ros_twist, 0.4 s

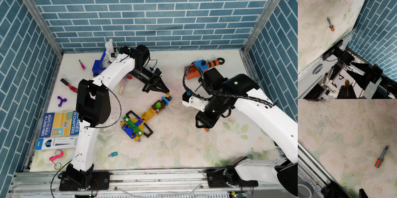R 180 -166 176, -2 22 -97, 76 -63 -16, 32. L 327 -44 182, -43 -81 -39, 31 -54 78, 5. Camera -100 31 833, 51 0 -86, -2 -100 -1

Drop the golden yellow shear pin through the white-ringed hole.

right_twist: {linear: {x: 0.065, y: 0.027, z: 0.014}, angular: {x: -0.41, y: -0.38, z: -0.42}}
right_gripper: {position: 0.032}
left_twist: {linear: {x: 0.000, y: 0.000, z: 0.000}, angular: {x: 0.01, y: -0.01, z: 0.00}}
left_gripper: {position: 0.000}
